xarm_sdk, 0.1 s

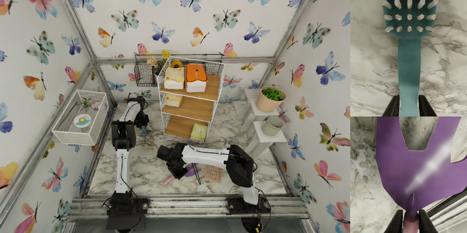R 145 59 67, -7 7 -99, -78 -63 2, 20. L 479 288 45, -2 0 -100, 25 -97 0, 24. Camera -120 62 896, 63 0 -77, -1 -100 -1
right.set_servo_cartesian([144.8, 59.3, 66.6, 179.1, 5.7, -51.0])
right.set_gripper_position(189)
left.set_servo_cartesian([478.9, 287.7, 44.8, -179.8, 1.0, 14.6])
left.set_gripper_position(231)

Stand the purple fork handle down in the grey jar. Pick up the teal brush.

right.set_servo_cartesian([144.7, 59.0, 66.6, 179.0, 5.7, -51.0])
right.set_gripper_position(126)
left.set_servo_cartesian([476.7, 287.9, 61.7, -179.7, 0.5, 14.7])
left.set_gripper_position(172)
